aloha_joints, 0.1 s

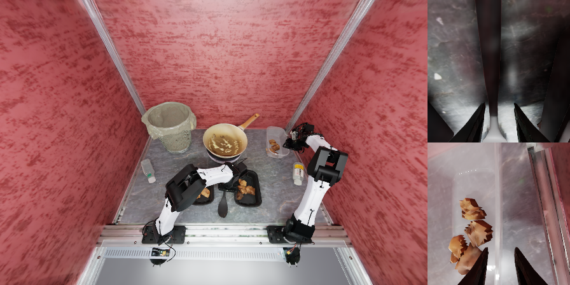R joints -22 133 108 -41 -15 -6, 518 -466 58, 45 8 -89, -18 -97 -18, 34. L joints -55 120 83 -51 -3 -47, 226 -13 16, 5 1 -100, -15 -99 -2, 37. Camera -55 70 798, 63 -1 -77, 0 -100 1
[-0.962, 2.097, 1.445, -0.890, -0.048, -0.819, 0.41, -0.383, 2.322, 1.885, -0.720, -0.264, -0.103, 0.38]

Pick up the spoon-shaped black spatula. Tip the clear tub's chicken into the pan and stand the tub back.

[-0.948, 2.102, 1.421, -0.859, -0.046, -0.803, 0.42, -0.374, 2.327, 1.885, -0.698, -0.257, -0.087, 0.36]
